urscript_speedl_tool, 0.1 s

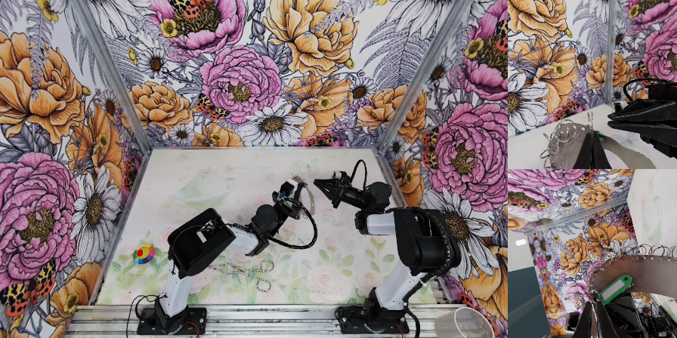R 216 671 509, -91 -7 42, -19 95 -25, 6. L 154 666 491, 62 -20 76, 77 -1 -64, 2. Camera 886, 0 76 65, 100 0 0

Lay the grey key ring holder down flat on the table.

speedl(in_tool([-0.003, -0.005, -0.032, -0.11, 0.06, -0.03]), a=5) # right
rq_move(235) # right
speedl(in_tool([0.000, -0.002, 0.003, 0.00, 0.00, 0.00]), a=5) # left
rq_move(255) # left
